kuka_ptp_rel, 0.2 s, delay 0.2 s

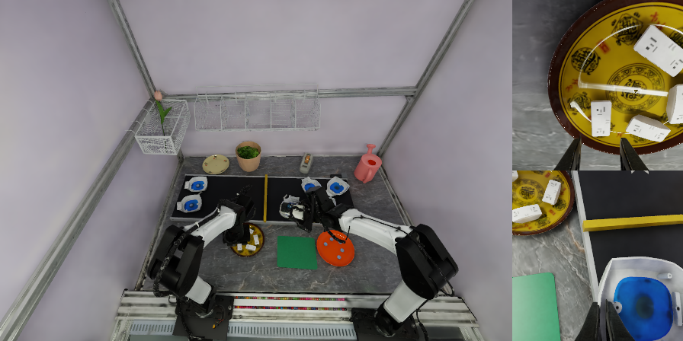R joints 37 101 63 -14 -20 -44, 324 3 99, 27 61 -74, 96 -15 23, 7. L joints -22 88 52 -55 0 -32, 219 214 53, -4 0 -100, 17 -99 -1, 32. Camera -100 89 894, 64 8 -76, 9 -100 -3

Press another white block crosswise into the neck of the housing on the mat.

R: PTP_REL {A1 -0.95, A2 0.83, A3 -0.25, A4 -10.53, A5 -4.51, A6 -18.22}
R: GRIP(0.0)
L: PTP_REL {A1 -0.12, A2 0.12, A3 0.05, A4 -0.05, A5 -0.02, A6 -0.06}
L: GRIP(33.4)
